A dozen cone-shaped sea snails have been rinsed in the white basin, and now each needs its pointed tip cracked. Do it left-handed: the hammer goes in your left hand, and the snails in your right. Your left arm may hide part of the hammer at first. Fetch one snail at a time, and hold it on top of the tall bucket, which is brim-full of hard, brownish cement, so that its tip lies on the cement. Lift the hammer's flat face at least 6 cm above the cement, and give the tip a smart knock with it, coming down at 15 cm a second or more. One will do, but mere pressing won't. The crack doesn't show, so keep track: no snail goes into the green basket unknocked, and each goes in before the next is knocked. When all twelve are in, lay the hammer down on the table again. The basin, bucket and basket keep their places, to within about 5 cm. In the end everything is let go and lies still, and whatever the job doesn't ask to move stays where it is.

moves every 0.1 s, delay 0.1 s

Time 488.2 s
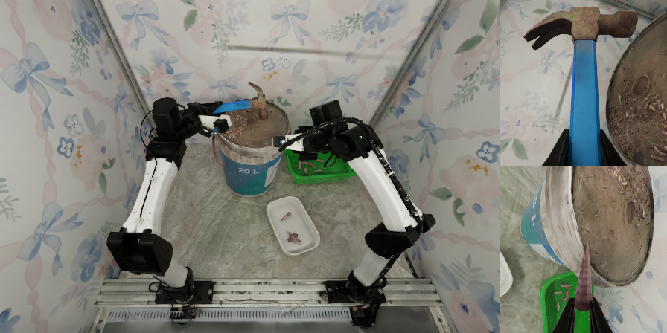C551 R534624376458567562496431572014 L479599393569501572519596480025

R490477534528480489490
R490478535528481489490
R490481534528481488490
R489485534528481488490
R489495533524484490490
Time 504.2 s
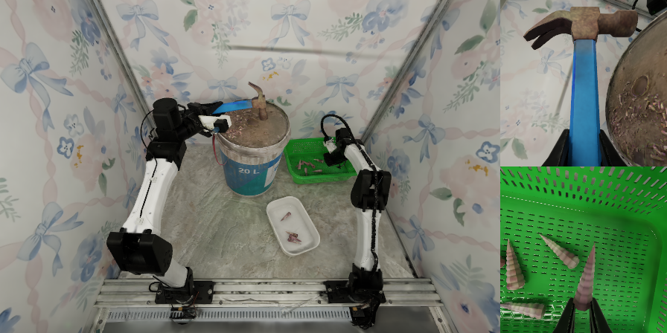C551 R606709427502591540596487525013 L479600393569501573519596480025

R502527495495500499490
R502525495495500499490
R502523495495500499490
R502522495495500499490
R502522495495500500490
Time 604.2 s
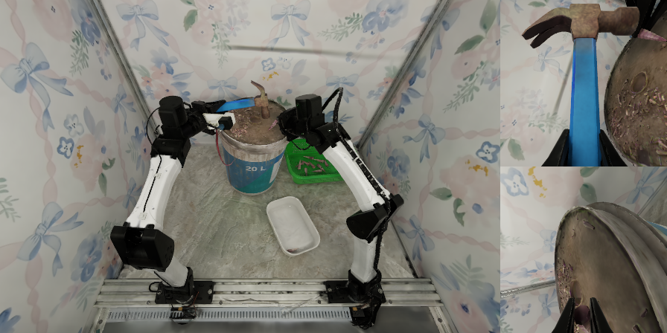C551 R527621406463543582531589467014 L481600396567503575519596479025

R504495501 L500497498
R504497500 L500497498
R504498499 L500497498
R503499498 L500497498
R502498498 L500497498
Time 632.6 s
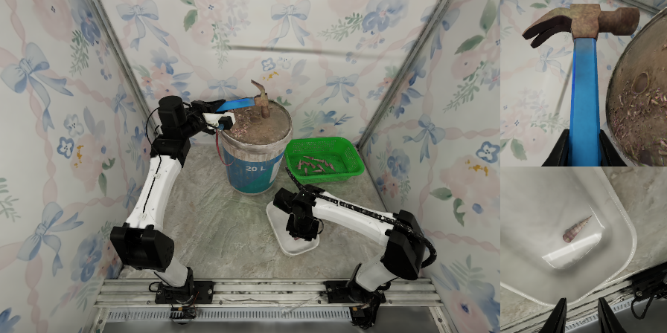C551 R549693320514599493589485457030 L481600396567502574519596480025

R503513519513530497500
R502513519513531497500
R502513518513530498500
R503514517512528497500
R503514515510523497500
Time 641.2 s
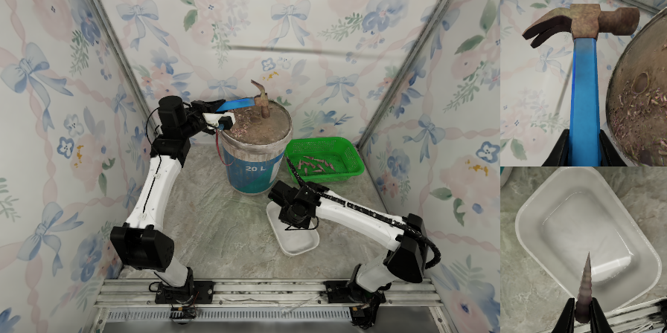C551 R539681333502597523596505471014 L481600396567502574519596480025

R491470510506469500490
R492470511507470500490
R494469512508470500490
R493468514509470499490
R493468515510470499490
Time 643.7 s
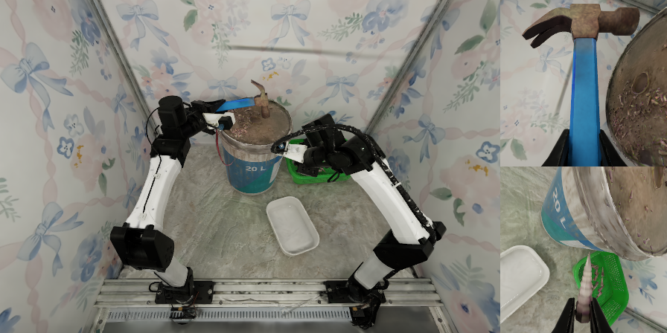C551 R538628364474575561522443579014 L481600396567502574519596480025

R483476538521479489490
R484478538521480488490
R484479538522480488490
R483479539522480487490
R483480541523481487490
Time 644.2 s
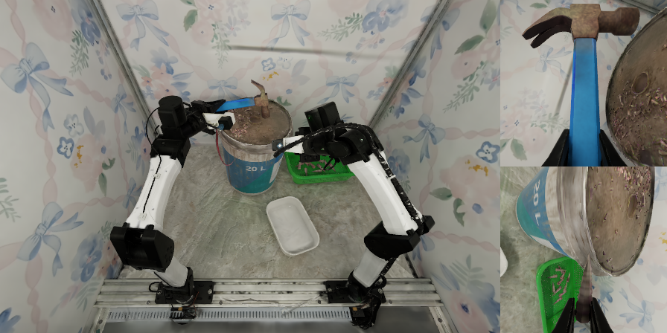C551 R537622375471566569489426566014 L481600396567502574519596480025

R482480542523482487490
R482484542523482486490
R481485543523482486490
R481489543524483486490
R481492543524483486490
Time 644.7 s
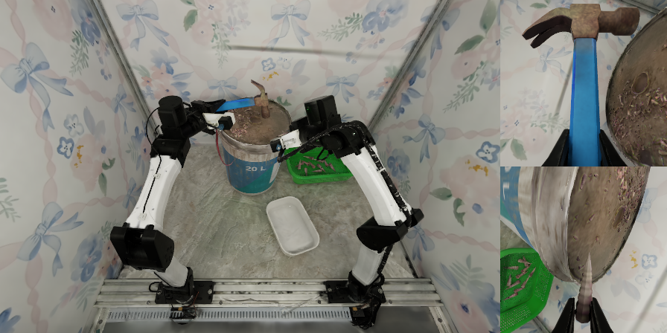C551 R535619387470558576460420545014 L481600396567502574519596480025

R481500540521486489490
R482504536518489492490
R483503530515492496490
R485500524512495500490
R488498518510496503490
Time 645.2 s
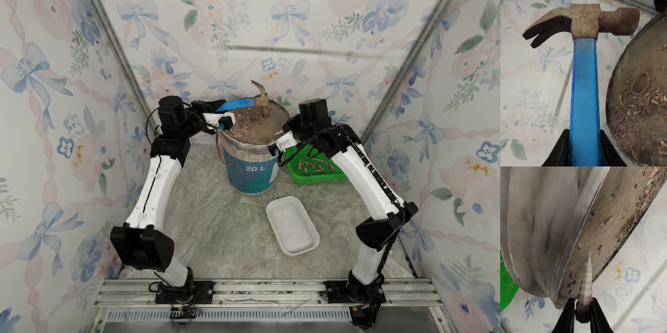C551 R532624396468552580444422528014 L481600396567502574519596480025

R489502515507497504490
R491505512505498503490
R492506510504498503490
R493509509503499502490
R493512508
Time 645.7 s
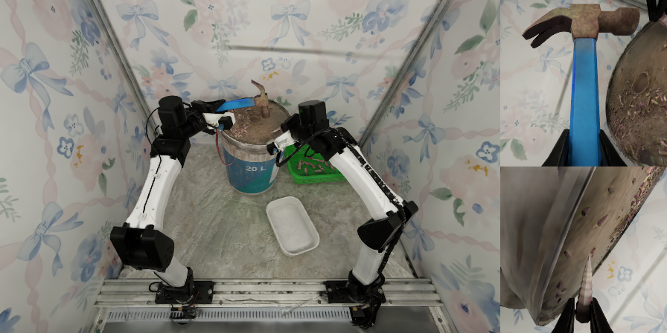C551 R531624398467547582445420524014 L481600396567502574519596480025

R494515508
R494515508
R494515507
R494515507
R494515507
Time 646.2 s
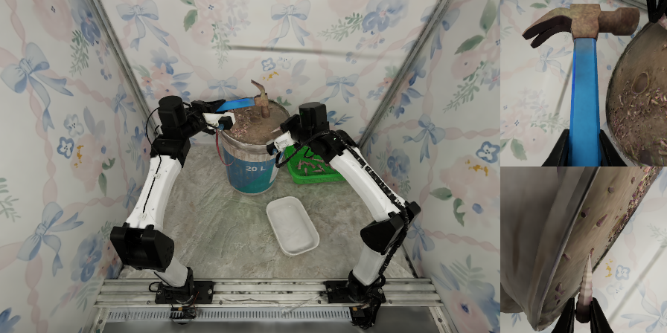C551 R531624399466544583446418521014 L481600396567502574519596480025

R494515506
R494515506
R495515506
R497514504
R497514503497499499490
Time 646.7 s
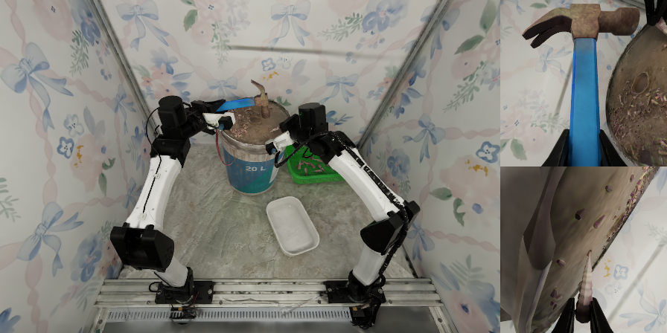C551 R530624400465542584448417520014 L481600396567502574519596480025

R498514502496499499490
R498514501496499498490
R498514501496499498490
R498513501496500498490
R498513501497500498490
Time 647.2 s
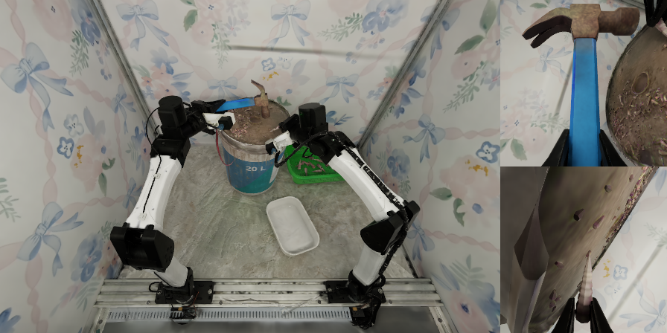C551 R530624400465542584448417519014 L481600396567502574519596480025

R499513501497500498490
R500513502497500498490
R500512502497500498490
R500512501497500498490
R500512501497500498490
R500512501497501498490
R500512501497501498490
R500512501497501498490
R500512501497501498490
R500512501497501498490
R500512501497500498490 L504500502
R500512501497500498490 L508500503
R500512501497501498490 L510500504
R500512501497501498490 L508500505
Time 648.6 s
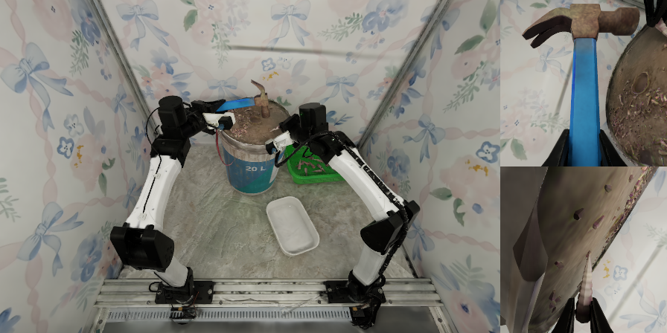C551 R530624400464542583448417519014 L481600396566502575519596480025

R500512501497501498490 L508500506
R500512501497501498490 L508499508
R500512501497501498490 L509498508
R500512501497501498490 L509497507
R500512501497501498490 L506497505
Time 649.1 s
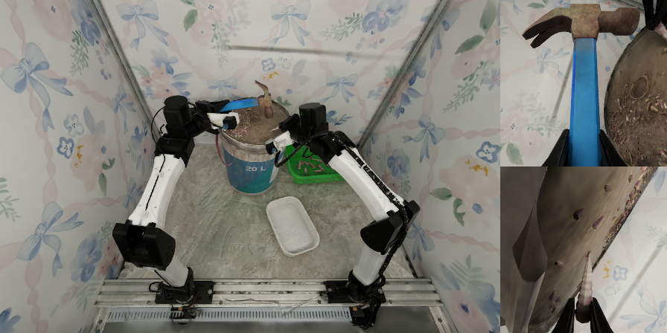C551 R530624400464542583448417519014 L484601397567503574519596479025

R500512501497500497490 L504496504
R500512501497500497490 L502495504
R500512501497501498490 L502495504
R500512501497501498490 L502496503
R500512501497501498490 L502497503
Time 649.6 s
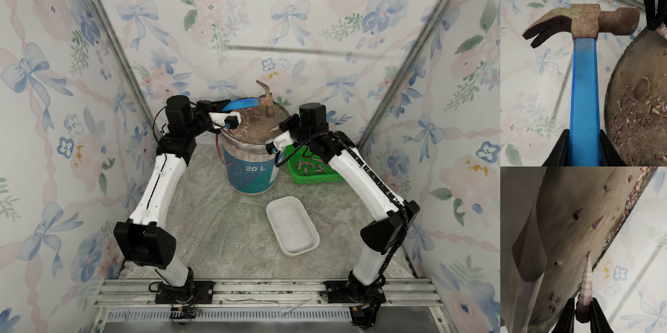C551 R530624400463542583448417519014 L485600398566502575519596480025

R500512501497501497490 L502498502
R500512501497501497490 L502498502
R500512501497501497490
R500512501497501498490
R500512500497501498490
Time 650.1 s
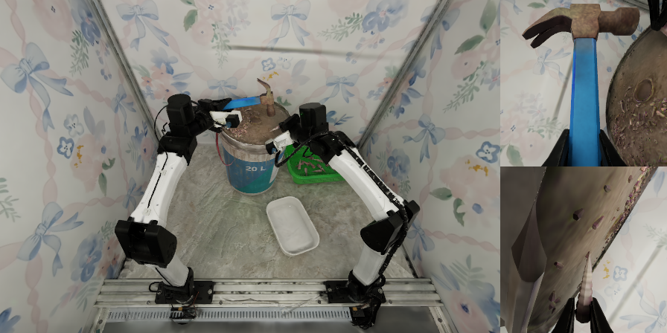C551 R530624400463542583448417519014 L485600398566502575519596480025

R500512501497501497490
R500512500497501497490
R500512501497501497490 L502500500
R500512501497501497490 L505500500
R500512501497501497490 L504499500
R500512500497501498490 L503499500
R500512500497501498490
R500512500497501497490
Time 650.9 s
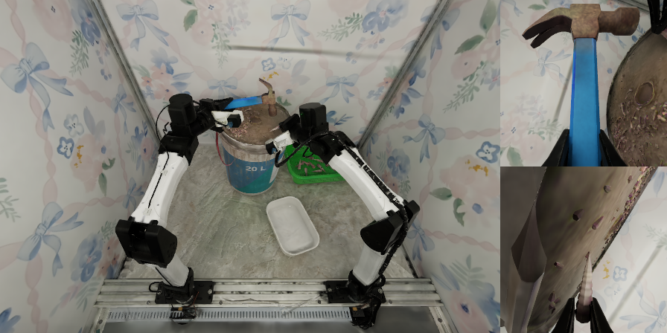C551 R530624400463542583448417519014 L487599398567502575519596481025

R500512501497501497490
R500512500497501497490
R500512500497501497490
R500512500497501497490
R500512500497501497490
R500512500497501498490
R500512500497501498490
R500512500497501497490
R500512500497501497490
R501512501497501497490 L500516500506500507490
R500512500497501498490 L500530499512500513490
R500512500497501497490 L500544499516500518490
R500512500497501497490 L500547497519500521490
R500512500497501497490 L499535494525501522490
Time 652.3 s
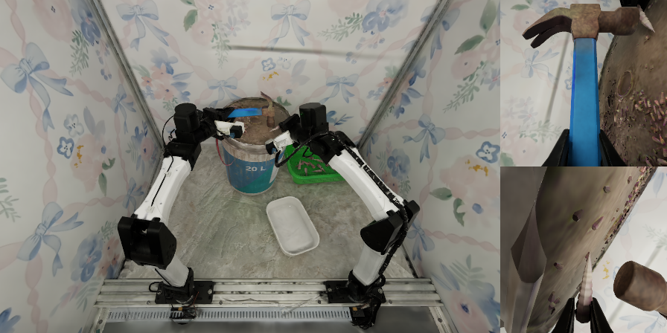C551 R530624400463542583448416519014 L487614401566506575508599486025

R501512500497501497490 L499531491528501524490
R500512500497501497490 L500521495513500516490
R500512500497501497490 L501509501499500507490
R500512500497501497490 L501499504488500500490
R500511500497501497490 L495490503483500494490
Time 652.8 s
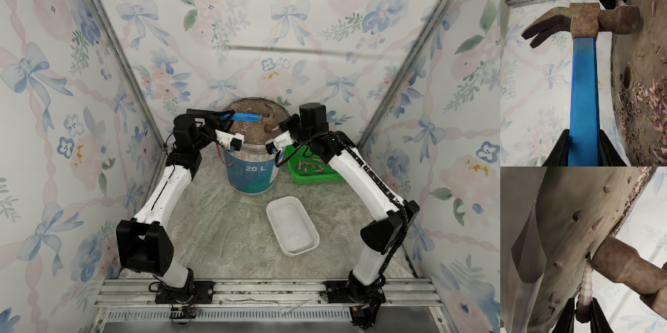C551 R530624400463542583448416519014 L487610397567497574495600509025

R501512500497501497490 L490483498483500490490
R501512500497501497490 L488480494484500488490
R500512500497501497490 L488486495486500489490
R501506500497502497490 L490494496487500490490
R501501500497502497490 L493500496487501491490
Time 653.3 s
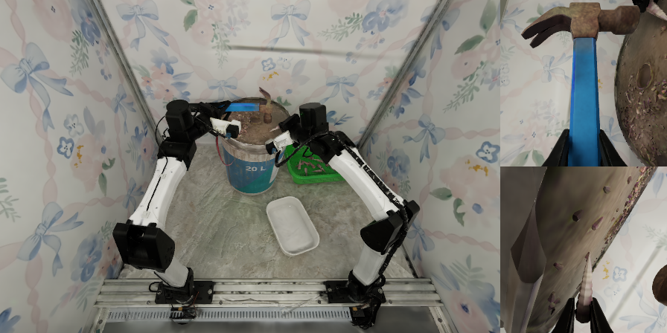C551 R530624400463542583448416519014 L484601397566499575505600497025

R501497500497502498490 L495503496488502491490
R501495500498501498490 L495500496490502492490
R501493499 L495498497492501493490
R502490499 L496496496494501493490
R502487499 L496496496494501494490
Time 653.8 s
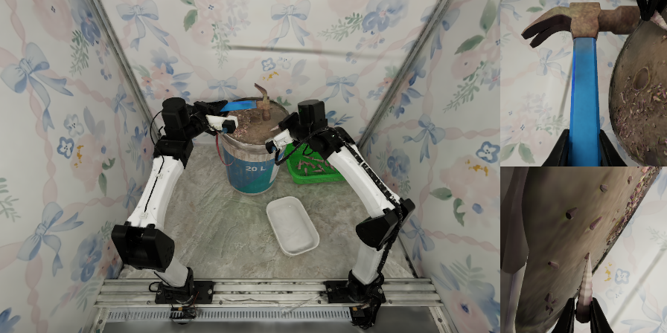C551 R530624401464545581446418522014 L482601397566501575513598487025

R502484498 L496497496494502494490
R502484498 L497497496495501495490
R502484497503502501490 L498498497497501496490
R503484497503502501490 L499500498497501498490
R503484497503502501490 L499501498498501498490
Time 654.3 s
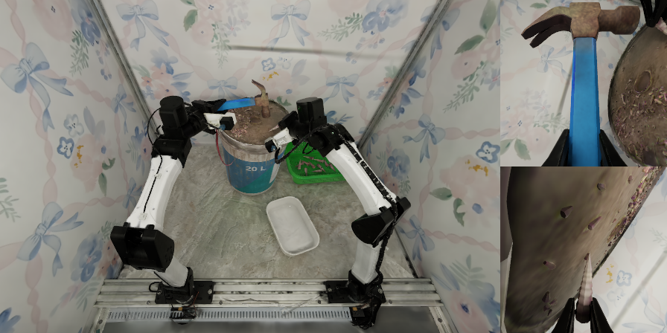C551 R529624401464548580445420524014 L481599396566501575518597483025

R503484497504502501490 L499501498
R503484497504501501490 L499501498
R503484497504501501490 L499501498
R503485497504501501490
R503485497504501502490
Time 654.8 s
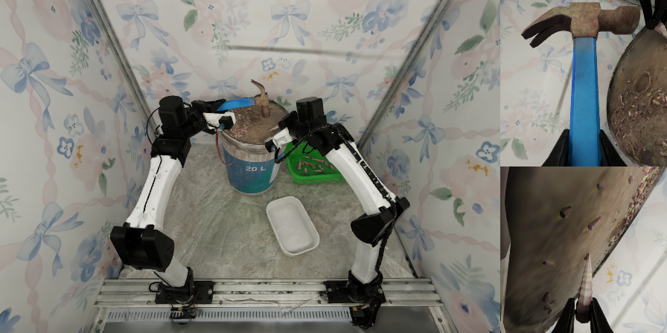C551 R529624401465548580445420524014 L481599396566501575520596481025

R502485498503501502490
R502486498503501502490
R502486498503500502490
R499487500504499503490
R499487500504499503490 L499498499
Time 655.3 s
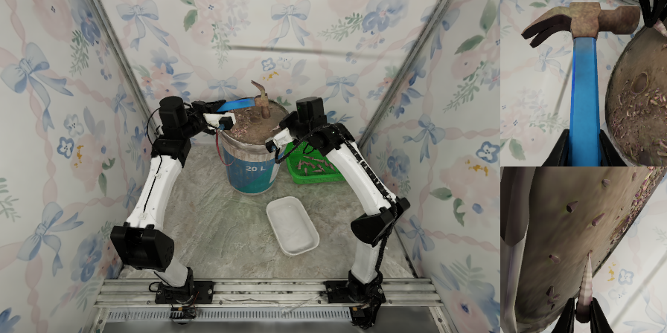C551 R530624401467549580444421525014 L481600396567502575520596480025

R499487500504499503490 L499496498
R499487500504499503490 L500496498
R499487500504499503490 L500496498
R499488500504500503490 L500496498
R500489499503500502490 L500496498
R500493499 L500497499
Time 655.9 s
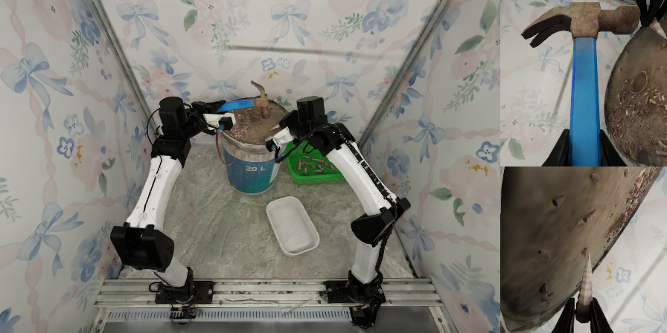C551 R530622401466547582445420523014 L481600396566502575520596480025

R500498500 L500498500
hold
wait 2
L490500501497497499490
L480500502494494498490
L466503503489490495490
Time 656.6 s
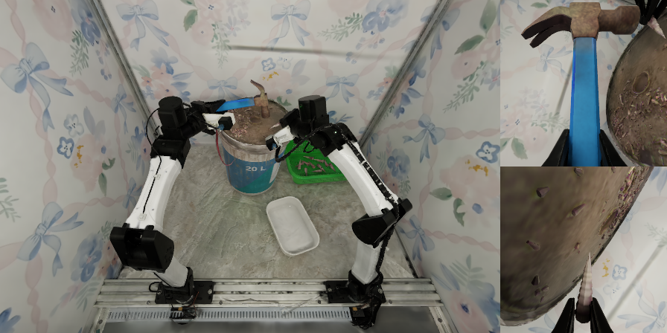C551 R530620401466545582446419522014 L479600396565502576520596481025

L457505504486487493490
R505496497 L454507503484486491490
R509490494 L455508503484485490490
R523486491498503500490 L461508502485487491490
R534484488497505500490 L467508501486488491490
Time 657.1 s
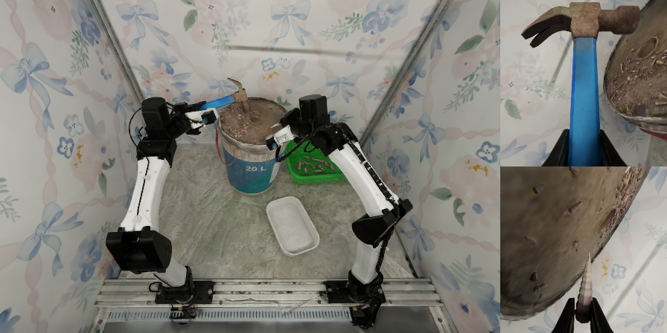C551 R531618400465544583447418521014 L461604399551510585533590470025

R545486487495507499490 L471507501488490492490
R549491490494509499490 L473507501489490492490
R548496494493510500490 L472508502489490492490
R547505497492510500490 L472509502489490492490
R544515504491510500490 L472510503490490492490
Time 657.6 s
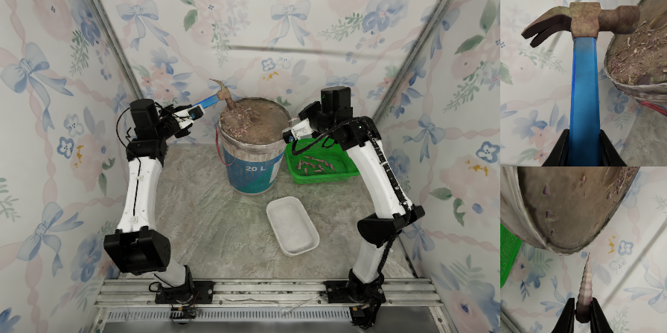C551 R550612400476547585449419530014 L449607400540517590545582465025

R541522508490510501490 L472513504490490492490
R537524511491509502490 L473515505490491492490
R532530515491508502490 L473519505489491491490
R529538519490508502490 L474523506489491491490
R526542523490508502490 L474526507488491491490
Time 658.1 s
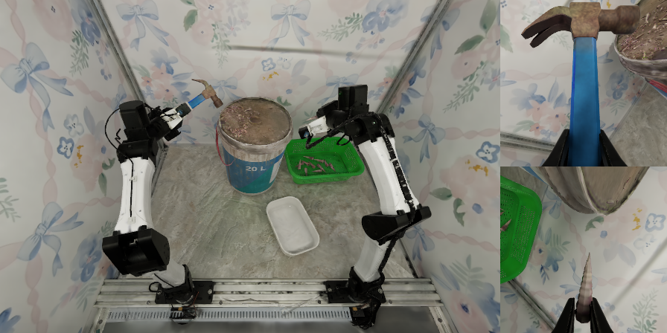C551 R566618404487552584455421542014 L438610400530521593556575465025

R523544526491507502490 L476532508488492491490
R521548529491507502490 L478539509487492490490
R520551529491506503490 L478544510487492490490
R519551529491506503490 L479552510485492489490
R519550528492506504490 L479555510486491488490
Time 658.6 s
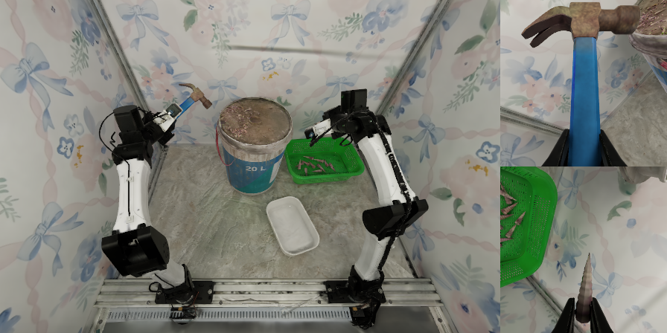C551 R576630412495559581460425552014 L430618400522528594567565465025

R519549527492506504490 L480557510486491488490
R518552525492505504490 L483558510486492488490
R518553524492505503490 L486554510488492488490
R518554523492505503490 L489551511490493489490
R517555522492505504490 L491551511491493489490
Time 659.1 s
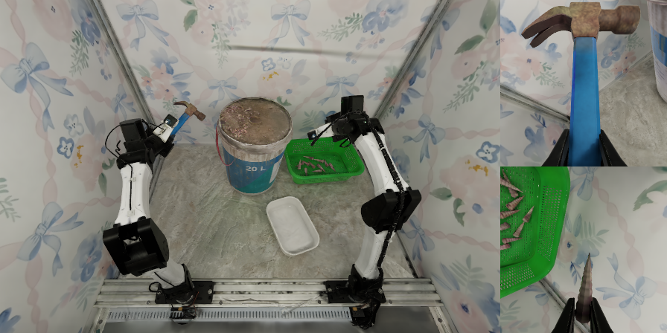C551 R584642420499563577465427559014 L424636401516540590579549464025

R518556521492505504490 L493551511491493489490
R518556520492505504490 L493551511491494489490
R518557519492505504490 L495551511491494490490
R518558518492505504490 L496551511492494490490
R517559516491505504490 L497551510492494490490
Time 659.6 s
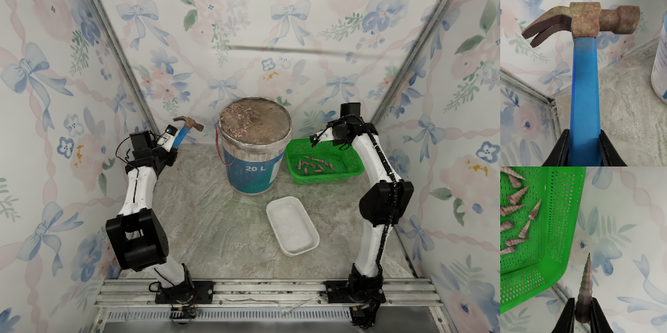C551 R592657427502568574471430565014 L422655402513551585588533467025

R518560515491505505490 L499551510492494491490
R518561513491505505490 L501551511491495491490
R518559512492505505490 L502551511491495491490
R518560510492505505490 L502551510492495491490
R517562509491505505490 L504553509491495491490
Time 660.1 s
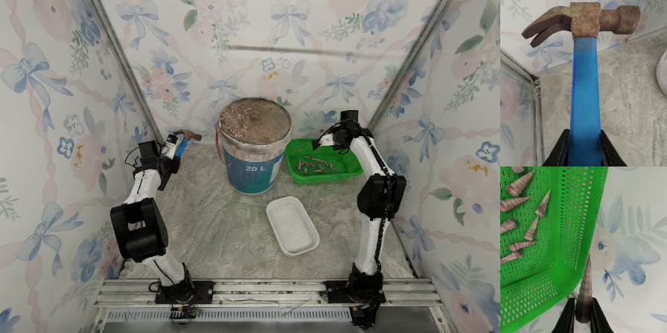C551 R600674433505572569478433571014 L419675403510560579595516475025

R517564508491505505490 L505554508491495492490
R517565506491505505490 L505554508491495492490
R516563505491505505490 L505554507491495492490
R516561504491505505490 L505553506491495493490
R515563503492504504490 L504549506494497495490
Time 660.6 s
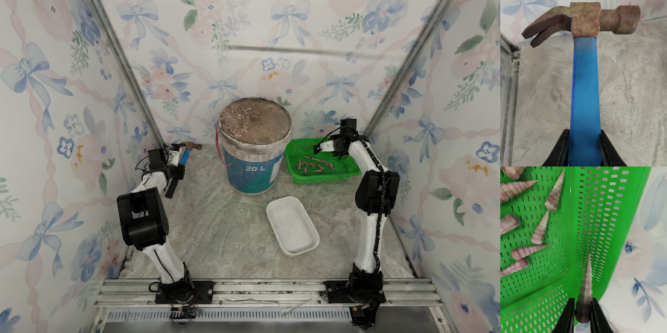C551 R607692436506577563484438577014 L419694404509569572599503484025

R513562503494504504490 L505545505496499497490
R513559503495503504490 L505541504498501498490
R508552500496502504490 L505532505
R505548497495502503490 L506525505500503500490
R501539494495501503517 L506517505500504501490
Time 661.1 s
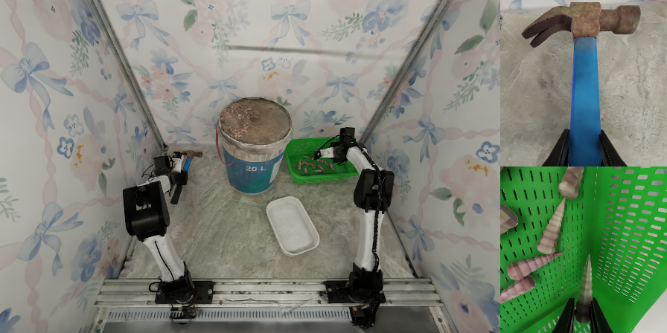C551 R612705439507578562488439579014 L419705404509572569599499488025

R499530495496501503517 L506512504501504501490
R499526494496501503514 L506512503500504501490
R498525493495501503500 L506513501499504500490
R498526492494501503500 L507514500498504500490
R498526492494501503500 L507514500498504500490
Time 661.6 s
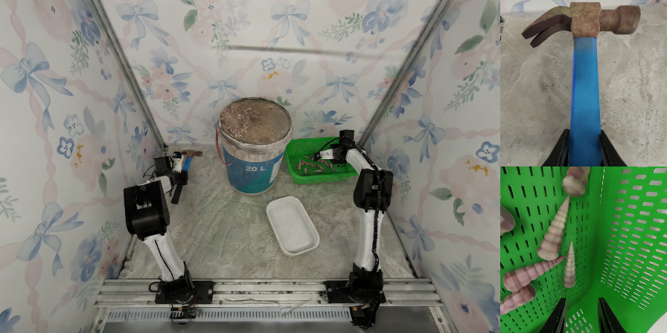C551 R613708439507578563488438578030 L419706405508570571599499489025

R499514491495500502500 L507513500498504500490
R499498490498500502500 L506509499499504500490
R500475490502500501500 L504503499500503500490
R501456490505500500500 L502499500
R502433493509500500500 L501497501
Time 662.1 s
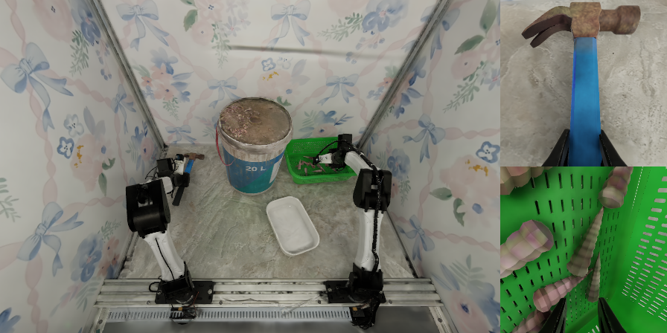C551 R612714435505582558490443582030 L420710405510572569599499487025

R502428498511500499500 L501497501
R501428494511500499500 L501498501
R500437487509500500500
R500442483508500500500
R501448487508500500500
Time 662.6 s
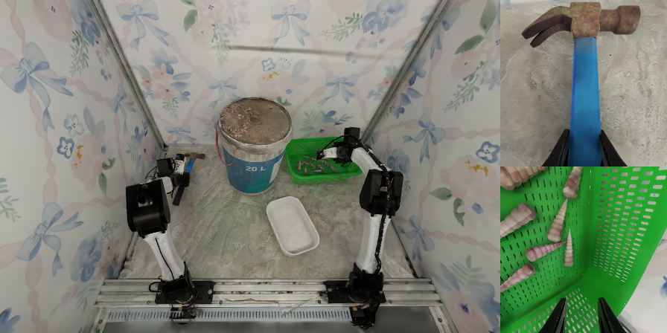C551 R612697432505576564490436576030 L421709405511571569599499485025

R502444486509500500500
R502442482509500500500
R501440478510500499500
R501444482510500499500
R500447483510500499500
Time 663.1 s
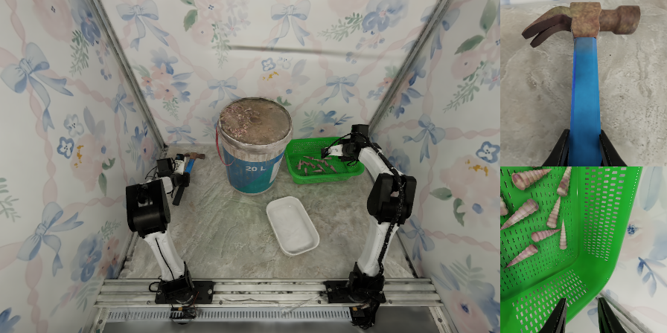C551 R612683426505573569490432573030 L421709405511571569599499485025

R500454485509500499500
R501461484507500500500
R501463485507500500500
R501464487507500499500
R501467489507500499500
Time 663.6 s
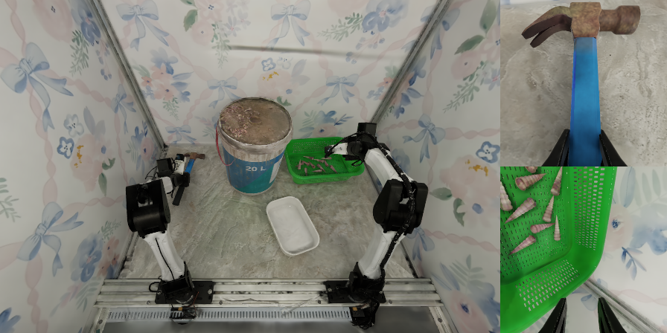C551 R612674420505569572490428569030 L421709405511571569599499485025

R500468491507500499500
R501470492507500499500
R501470492507500499500
R501470493506500499500
R501471493506500499500
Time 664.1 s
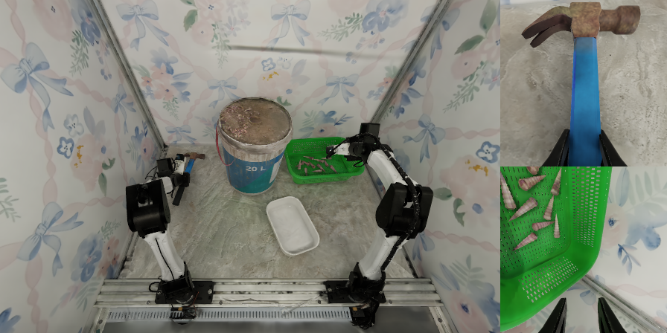C551 R612671417505567574490427567030 L421709405511571569599499485025

R501472493506500499500
R501474494506500499500
R501475495505500499500
R501476496505500499500
R501477497505500499500
